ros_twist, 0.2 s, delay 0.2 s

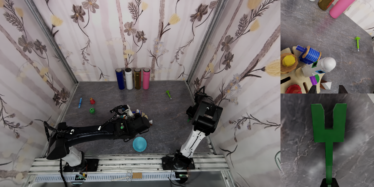R 305 -464 31, -3 7 -100, -69 -72 -3, 5. L 236 -47 207, 83 -17 -54, 20 -81 56, 27. Camera -141 -59 877, 64 -1 -77, -2 -100 0

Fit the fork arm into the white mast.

right_twist: {linear: {x: -0.007, y: 0.122, z: 0.051}, angular: {x: 0.28, y: -0.19, z: 0.66}}
right_gripper: {position: 0.000}
left_twist: {linear: {x: -0.014, y: 0.012, z: 0.004}, angular: {x: 0.59, y: -0.14, z: -0.35}}
left_gripper: {position: 0.028}
